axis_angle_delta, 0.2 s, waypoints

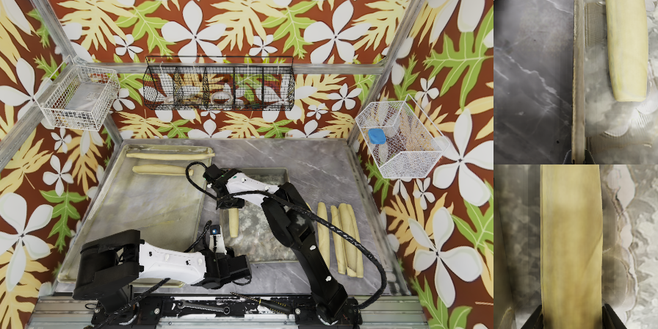R 371 -4 23, 27 -7 -96, 2 -100 8, 37. L 184 31 31, 69 1 -73, 9 -99 7, 8. Camera -118 -57 881, 63 0 -78, 0 -100 0

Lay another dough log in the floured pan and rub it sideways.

right position: -1.6 -1.5 0.6; rotation: -0.42 0.91 0.01 1.3; gripper: 5.8
left position: -0.2 -0.1 0.7; rotation: 0.71 0.62 -0.33 1.7; gripper: 0.0
